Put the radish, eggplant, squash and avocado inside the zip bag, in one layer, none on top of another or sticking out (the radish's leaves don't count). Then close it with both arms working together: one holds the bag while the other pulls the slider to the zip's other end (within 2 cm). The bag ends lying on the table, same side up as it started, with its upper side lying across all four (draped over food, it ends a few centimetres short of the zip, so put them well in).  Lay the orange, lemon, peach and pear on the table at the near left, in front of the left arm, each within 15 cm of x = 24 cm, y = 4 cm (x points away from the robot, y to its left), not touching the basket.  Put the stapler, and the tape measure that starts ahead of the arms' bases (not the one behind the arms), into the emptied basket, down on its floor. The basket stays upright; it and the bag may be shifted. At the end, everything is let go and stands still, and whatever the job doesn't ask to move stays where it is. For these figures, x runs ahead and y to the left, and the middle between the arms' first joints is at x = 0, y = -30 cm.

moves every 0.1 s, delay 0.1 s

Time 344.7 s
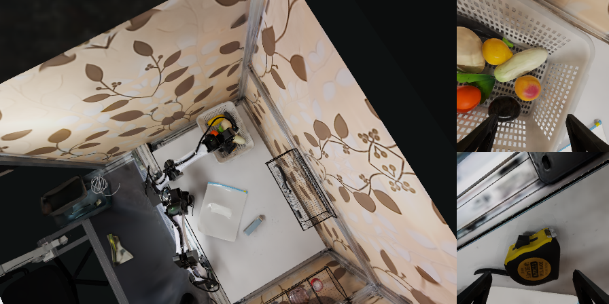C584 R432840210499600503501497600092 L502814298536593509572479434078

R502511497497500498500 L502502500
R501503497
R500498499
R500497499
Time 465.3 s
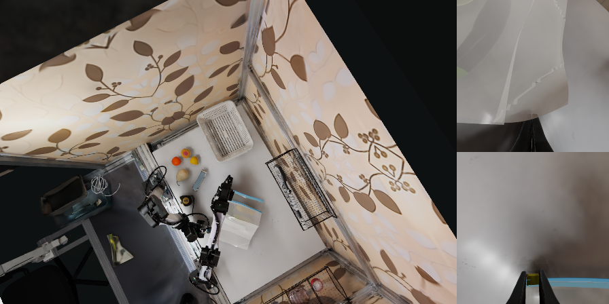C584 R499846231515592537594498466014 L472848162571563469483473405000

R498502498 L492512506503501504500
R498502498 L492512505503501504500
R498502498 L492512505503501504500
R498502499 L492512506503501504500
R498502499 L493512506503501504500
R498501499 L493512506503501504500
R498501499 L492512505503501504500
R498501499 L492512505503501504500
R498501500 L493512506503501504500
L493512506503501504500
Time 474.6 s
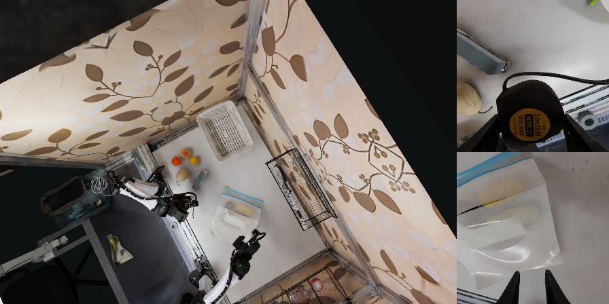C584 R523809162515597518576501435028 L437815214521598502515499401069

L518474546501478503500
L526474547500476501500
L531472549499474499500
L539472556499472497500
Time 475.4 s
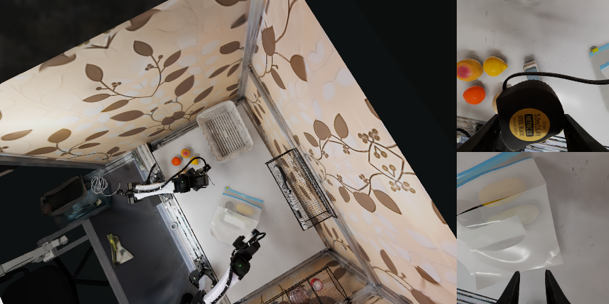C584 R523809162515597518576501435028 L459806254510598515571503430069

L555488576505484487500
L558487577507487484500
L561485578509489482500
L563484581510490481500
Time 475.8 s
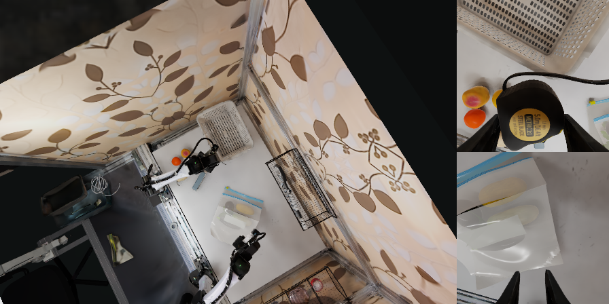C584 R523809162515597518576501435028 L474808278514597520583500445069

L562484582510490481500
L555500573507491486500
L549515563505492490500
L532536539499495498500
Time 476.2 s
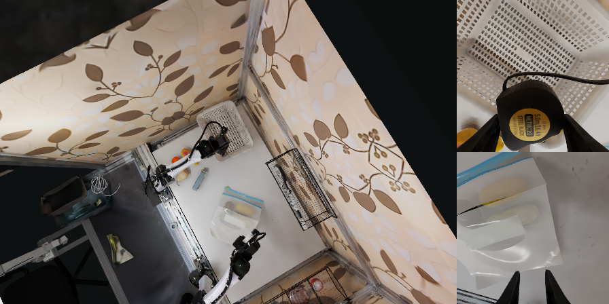C584 R523809162515597518576501435028 L490813302520594527589495454069

L520548521496497503500
L510545509495498505500
L509536506495498504500
L509524506497498501500
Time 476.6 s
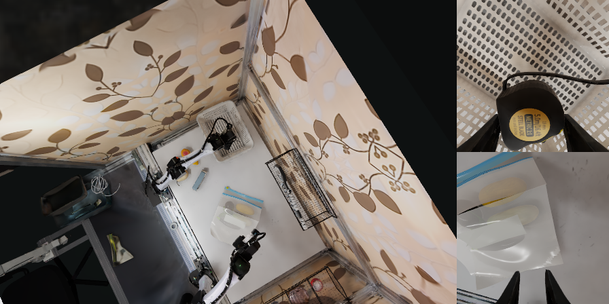C584 R523809162515597518576501435028 L492835305508598520590502456069

L509518506498498499500
L507513505499499498500
L508513505499499498500
L507512505
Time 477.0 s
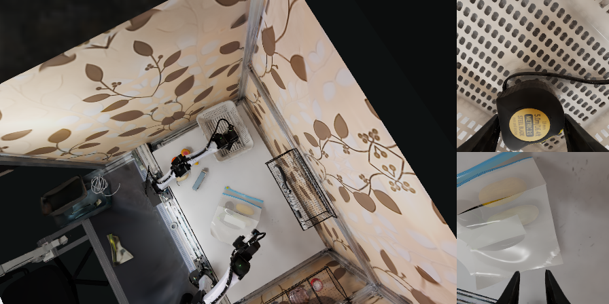C584 R523809162515597518576501435028 L493843305504598518590504456069

L505511504499499499500
L505510504
L505510504
L505510504
L505510504
L505509503499499498524
L504509503498499499524
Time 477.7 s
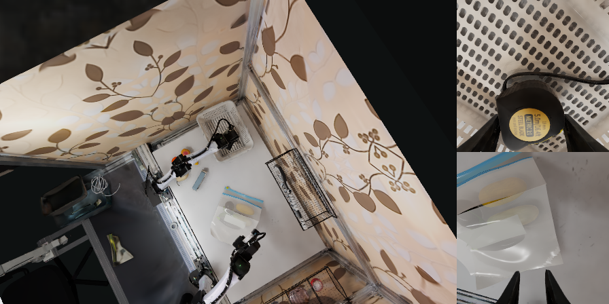C584 R523809162515597518576501435028 L494844306505598518590504456077

L502506501498499499516
L500494499
L501488499
L501488498
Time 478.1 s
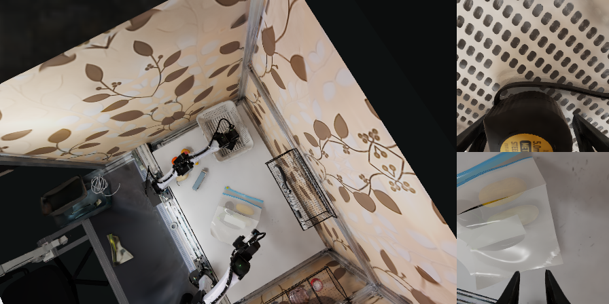C584 R523809162515597518576501435028 L494848307504599516590503457092

L500488499
L500488499
L500489499
L500489500
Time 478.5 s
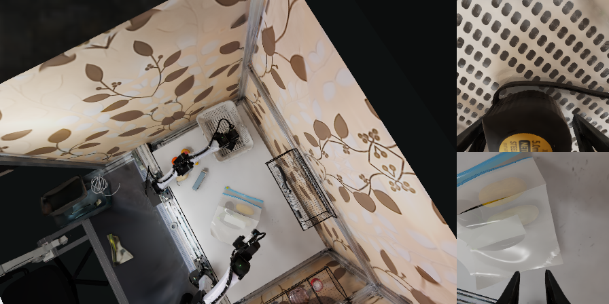C584 R523809162515597518576501435028 L494848306504599516590503457092

L501489500
L501490500
L501493501
L501497500
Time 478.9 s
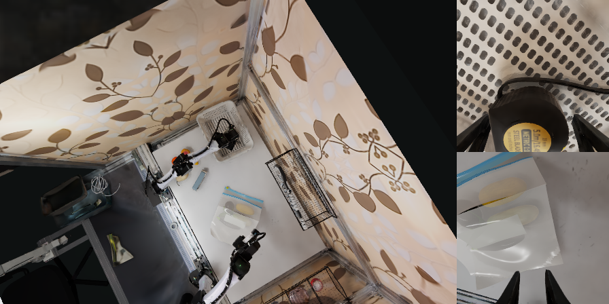C584 R523809162515597518576501435028 L494845306506598516590502457092

hold
L500503500
L500503500
L500503500
L500503500
L500503500
L500503500
L500503500
L500503500
L500490499501500499500
L499477498502500498500
L500455497504500495500
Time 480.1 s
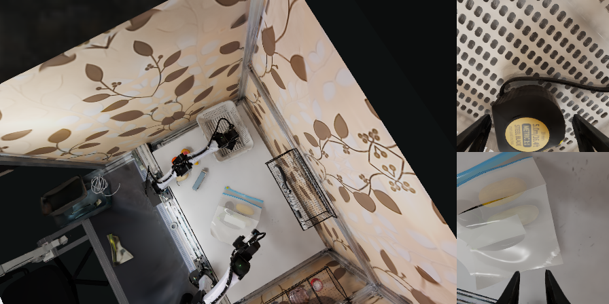C584 R523809162515597518576501435028 L494845306506598517590502457092

L500433496506500491500
L499414494510500487500
L496407491512499485500
L482427473509499491494
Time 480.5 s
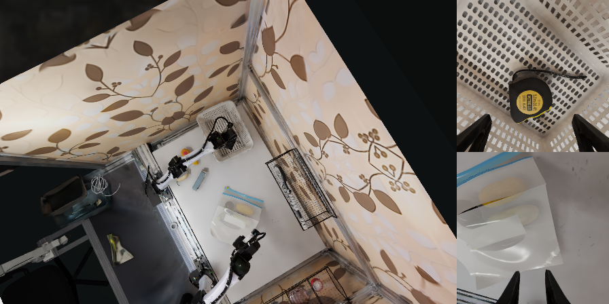C584 R523809162515597518576501435028 L494822306518595524590494457092

L469455454505498498494
L457486436501497506488
L452500429500496510488
L448504427501496509488
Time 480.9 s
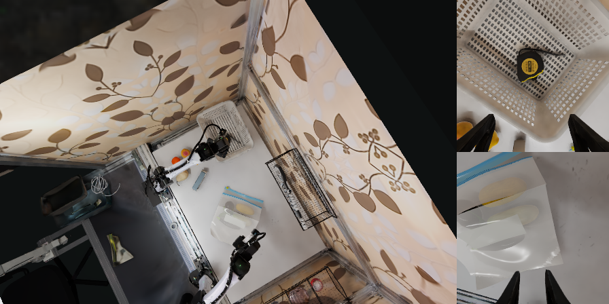C584 R523809162515597518576501435028 L483810287517595526590496456078

L446502428503495508488
L446506432505497504488
L448511436507499501491
L454522447507500500500
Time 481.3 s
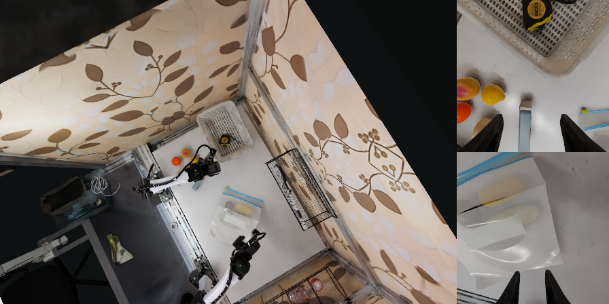C584 R523809162515597518576501435028 L466810260513595527589501454062

L464527457507501498500
L475528469507500498500
L481527475506500498500
L487521483506499497500
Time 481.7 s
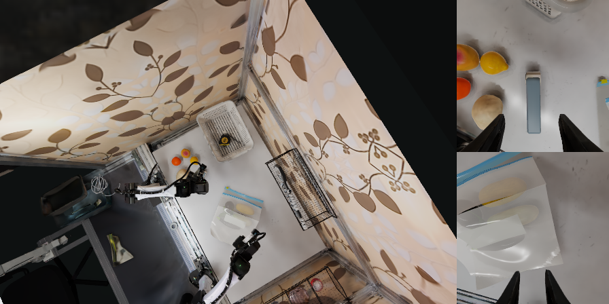C584 R523809162515597518576501435028 L455817245515594530586503448061

L489517488505499497500
L492512494505498498500
L494510498504498499500
L497508501504498500500
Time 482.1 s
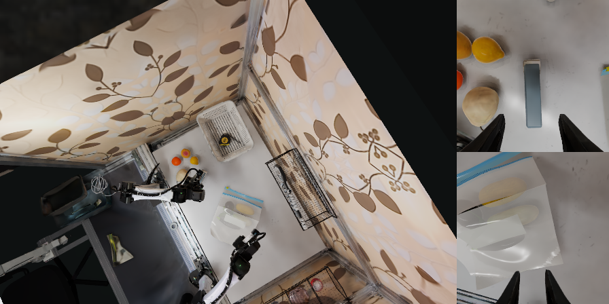C584 R523809162515597518576501435028 L452820240518593531585501448061

L497507504504499500500
L497506504504499501500
L497506505504499501500
L496506504504499502500
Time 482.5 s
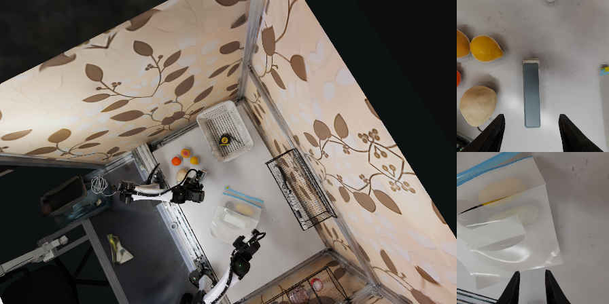C584 R523809162515597518576501435028 L452821240519593531586500448061

L496507504504500502500
L497506504503500502500
L498504503
L500501502
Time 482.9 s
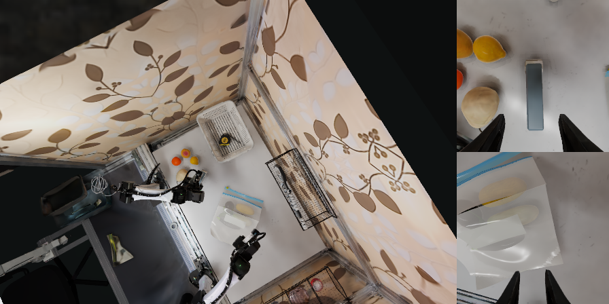C584 R523809162515597518576501435028 L451822241518592534586502448061

hold
hold
hold
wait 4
L498512496500498500500
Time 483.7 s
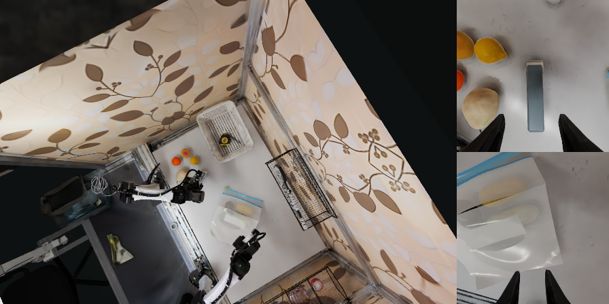C584 R523809162515597518576501435028 L451822241518592535586503449061

L497522492
L497533492500496500500
L501537494500495499500
L507535501500495497500
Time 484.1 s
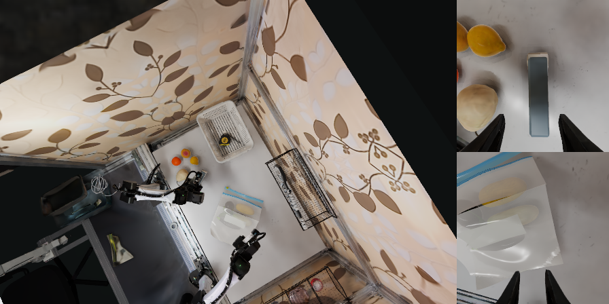C584 R523809162515597518576501435028 L449831239514593535586506450061

L511532506500497496500
L513525508499498495500
L514520509499499495500
L512514507500500495500
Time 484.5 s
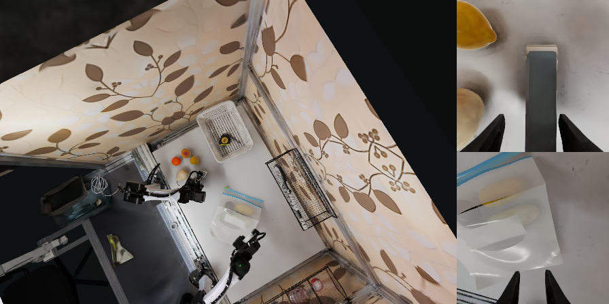C584 R523809162515597518576501435028 L450842241513592536588506453061

L510510505500501496500
L507505503
L505502503
L503500502500500499494
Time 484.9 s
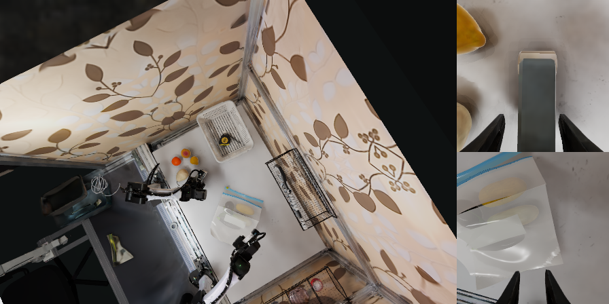C584 R523809162515597518576501435028 L452844242517592535588503452061

L501501502500500500494
L500501502500500501488
L500501502500500501488
L500500501500500500488
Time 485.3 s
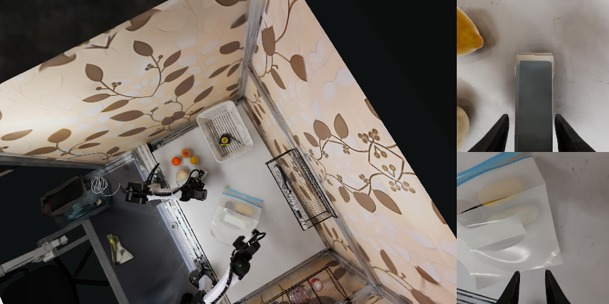C584 R523809162515597518576501435028 L452844242516592536588503452046

L500500500500500500488
L501499500500500500488
L500499500500500500488
L500500500500500500488
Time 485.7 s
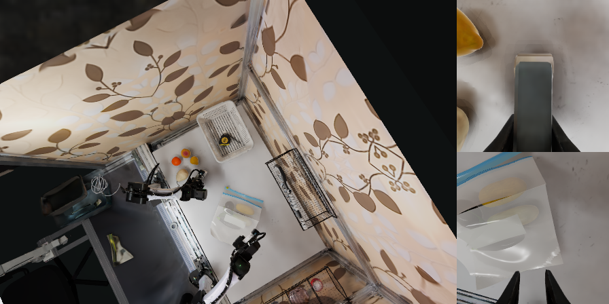C584 R523809162515597518576501435028 L452844242517592536588503452031

L499500500500500500488
L499500500500500500494
L498487498500500500494
L497474495500500500494
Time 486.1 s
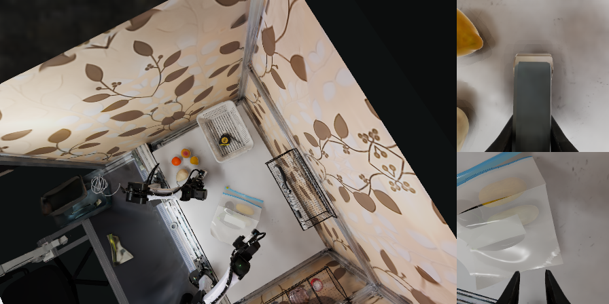C584 R523809162515597518576501435028 L452844242517592536588503452031

L498453494499500500504
L501435493
L505422496499499496500
L500419499
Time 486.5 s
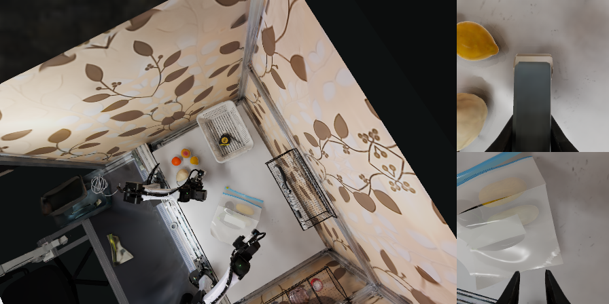C584 R523809162515597518576501435028 L453832242516592536588504452031

L501425518499496501500
L504431536499495503500
L510450555498495504500
L516468562498497506500
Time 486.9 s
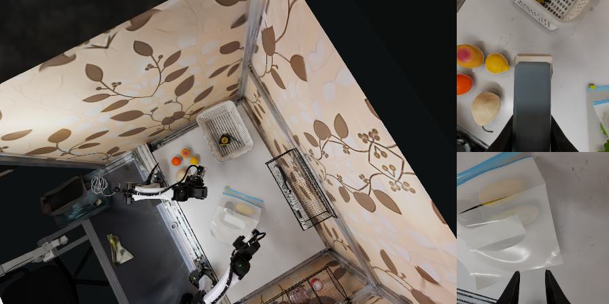C584 R523809162515597518576501435028 L458806252516591537592500460031

L523485567497502505500
L531491572497505502500
L538492577499509498500
L544491581502511494500
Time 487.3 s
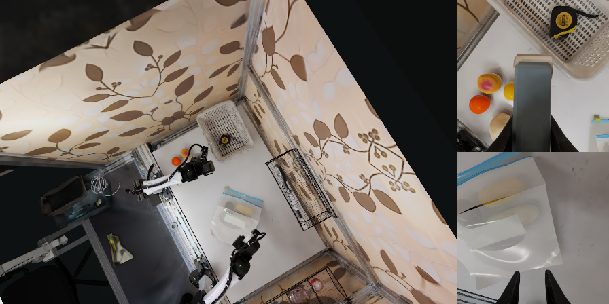C584 R523809162515597518576501435028 L463805278505594534593507465031

L549489582506514489500
L551488584510516486500
L553486587513518484500
L555483590515518483500
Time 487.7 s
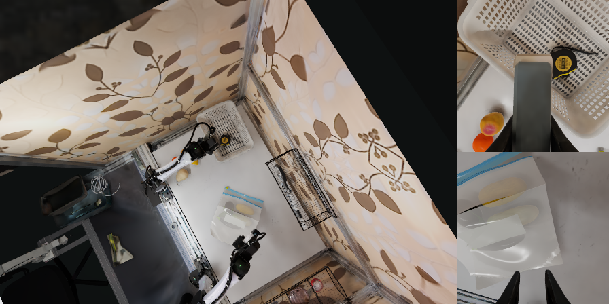C584 R523809162515597518576501435028 L472808304512593536590505457031

L555496585513518485500
L552510579511517487500
L540531552504514493500
L531545529499510497500
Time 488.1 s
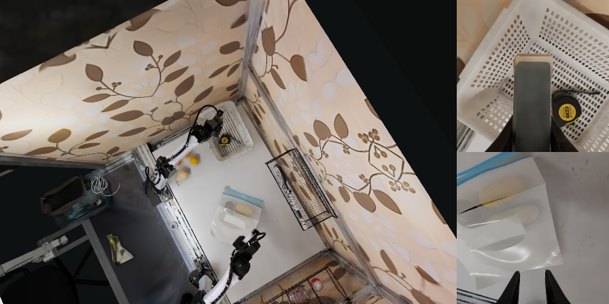C584 R523809162515597518576501435028 L482818329520590538585503448031

L523543511497507499500
L522534506497505497500
L521522507500504495500
L520518507502503493500
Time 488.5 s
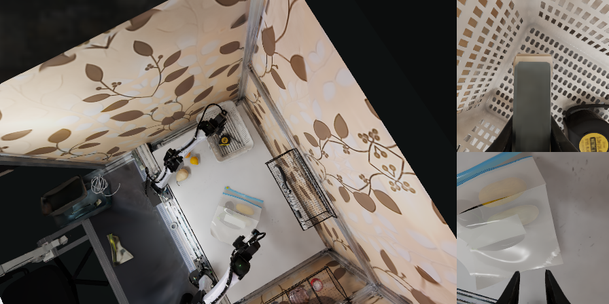C584 R523809162515597518576501435028 L483837330513595529583505444031

L519514507503502492500
L518516506503502492500
L518511507504502492500
L516511505503502493500
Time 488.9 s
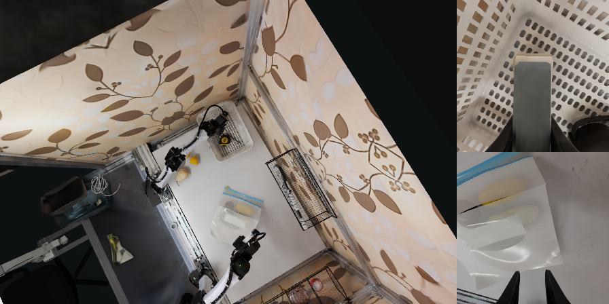C584 R523809162515597518576501435028 L484842331515594529582505443031

L513508502501502494500
L511506501500502496500
L510506499500502496500
L510506499500502496500
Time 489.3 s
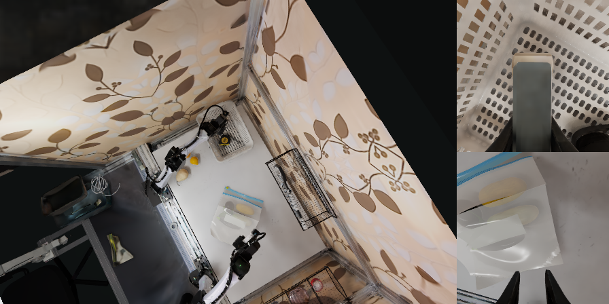C584 R523809162515597518576501435028 L485843332517593531582504443031

L510506499500502496530
L509505498499502497530
L509504498499502497519
L509501500500501496500
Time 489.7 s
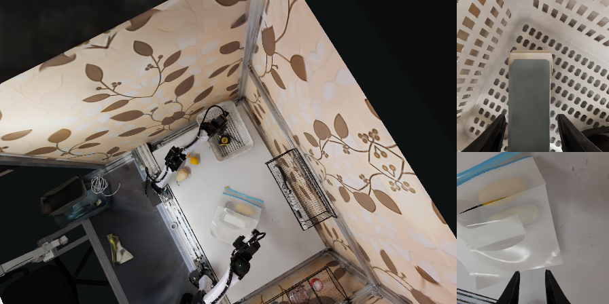C584 R523809162515597518576501435028 L485845332517593531582504443059

L508499500500501497500
L506499500
L503499499
L502499500
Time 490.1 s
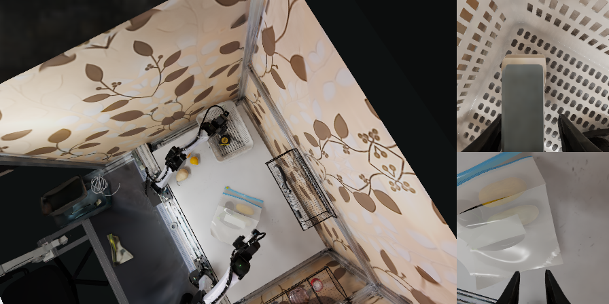C584 R523809162515597518576501435028 L487845332520593530582501442059

L501497501
L501497501
L501497501
L501497501
L500497501
hold
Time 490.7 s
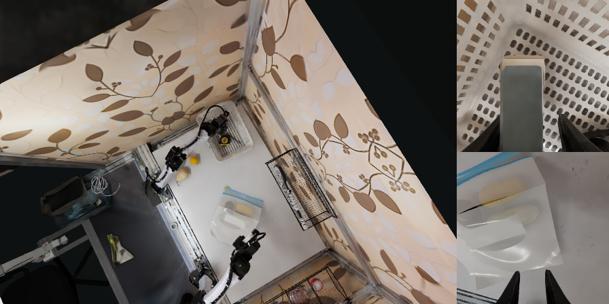C584 R523809162515597518576501435028 L487845332520593531582501442059

hold
hold
L498488497
L496476495
L494458492
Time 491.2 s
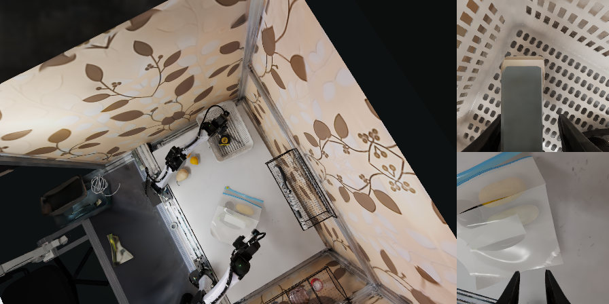C584 R523809162515597518576501435028 L487844332520593530582501442059

L491442489
L486430483
L482422478
L480425476
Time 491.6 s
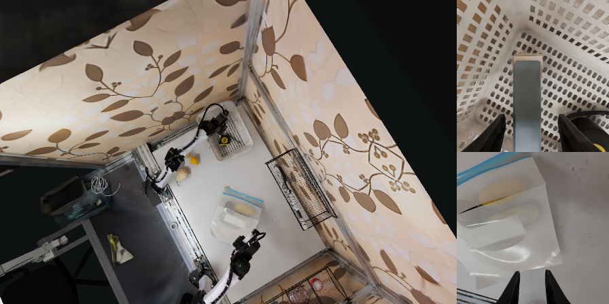C584 R523809162515597518576501435028 L485832329518594529582502442059

L480433477
L482449479
L484460481
L488469485
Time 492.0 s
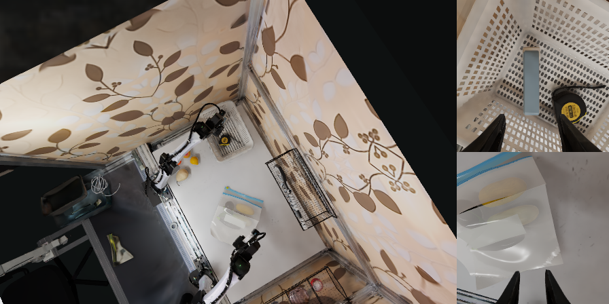C584 R523809162515597518576501435028 L481818324519593530582502442059

L491472488
L493474491
L495475494503499497500
L496476495503499497500
